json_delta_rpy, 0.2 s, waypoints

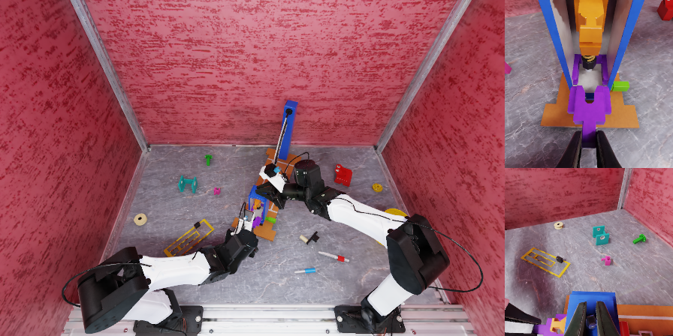R 347 27 204, 31 87 -39, 94 -34 1, 8. L 253 65 97, 79 -30 -53, -35 -93 1, 13. Camera -127 61 893, 64 -1 -77, 0 -100 1

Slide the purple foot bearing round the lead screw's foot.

{"right": {"position": {"x": 0.6, "y": 0.0, "z": 4.0}, "rotation": {"roll": 0.1, "pitch": 0.0, "yaw": 0.1}, "grip": 0.00}, "left": {"position": {"x": -1.0, "y": 1.5, "z": -5.2}, "rotation": {"roll": 0.3, "pitch": 0.6, "yaw": -0.2}, "grip": 0.00}}
